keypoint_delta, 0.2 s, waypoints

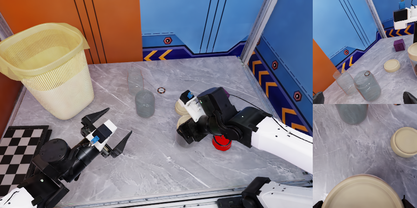R 116 579 376, -39 78 50, 78 -2 63, 83. L -111 490 323, 62 -1 78, 70 46 -55, 92. Camera 714, 1 78 63, 100 -1 0

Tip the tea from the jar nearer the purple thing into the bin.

R467453509498478504408472477 L500500500503503498497498503
